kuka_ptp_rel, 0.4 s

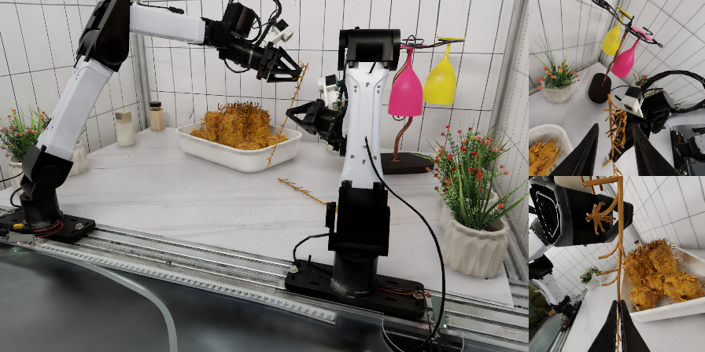R joints 8 124 57 80 -67 49, 427 -82 166, 24 97 7, 79 -16 -59, 3. L joints -27 124 115 -19 42 -10, 472 -75 257, 24 -90 -37, -80 -40 45, 41. Camera -503 -342 385, 87 31 -37, 34 -94 -1

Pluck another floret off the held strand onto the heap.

R: GRIP(0.0)
L: PTP_REL {A1 -0.03, A2 0.20, A3 0.30, A4 -0.08, A5 -0.03, A6 -0.02}
L: GRIP(41.7)
